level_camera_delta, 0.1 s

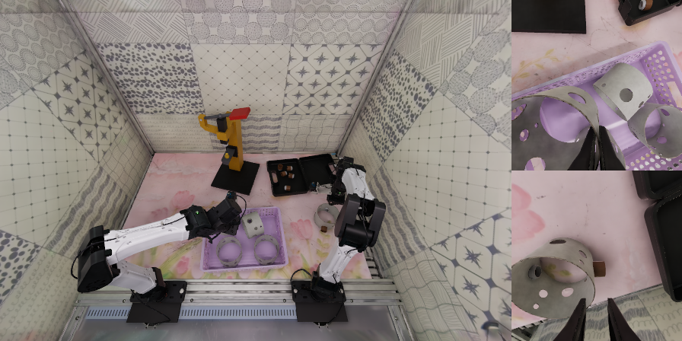R 358 794 465, 4 100 7, 32 -8 94, 24. L -87 742 338, 27 84 46, 94 -13 -32, 5. Camera 895, 0 78 63, 100 -1 0

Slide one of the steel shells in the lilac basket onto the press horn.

R499495500501500500499 L501470503509498494495
